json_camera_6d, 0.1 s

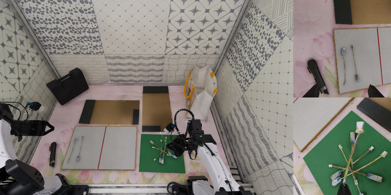R 115 253 800, -61 30 73, 64 -36 68, 1. L -480 150 739, 25 22 94, 97 -5 -24, 63. Camera 896, 0 -63 -77
{"right": {"position": [0.115, 0.253, 0.800], "rotation": [-0.467, -0.884, -0.024, 0.637, -0.355, 0.685], "gripper": 0.001}, "left": {"position": [-0.480, 0.150, 0.739], "rotation": [0.006, -0.973, 0.230, 0.969, -0.051, -0.240], "gripper": 0.063}}

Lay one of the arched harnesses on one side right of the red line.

{"right": {"position": [0.115, 0.250, 0.800], "rotation": [-0.468, -0.883, -0.041, 0.637, -0.369, 0.677], "gripper": 0.000}, "left": {"position": [-0.480, 0.149, 0.739], "rotation": [0.007, -0.973, 0.229, 0.969, -0.050, -0.242], "gripper": 0.062}}
